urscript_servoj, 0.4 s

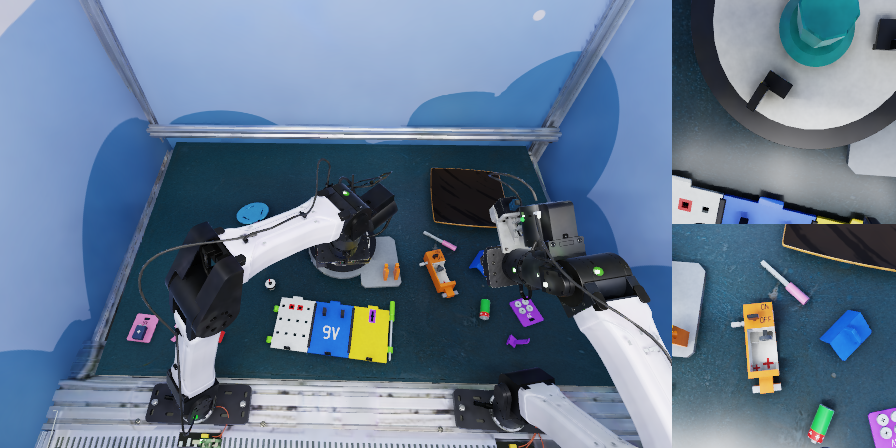R joints 13 51 56 -59 1 1, 232 -260 219, 56 10 -82, 17 -99 0, 23. L joints -49 113 95 -67 -12 -56, 286 31 121, 22 7 -97, 14 -99 -4, 63. Camera -123 27 847, 57 2 -82, 2 -100 0
servoj([0.2273, 0.8972, 0.9726, -1.0355, 0.0156, 0.0213]) # right
rq_move(191) # right
servoj([-0.8594, 1.9685, 1.6584, -1.1709, -0.2165, -0.9822]) # left
rq_move(82) # left

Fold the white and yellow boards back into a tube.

rq_move(190) # right
servoj([-0.8643, 1.9853, 1.4524, -1.1668, 0.1025, -0.7505]) # left
rq_move(71) # left
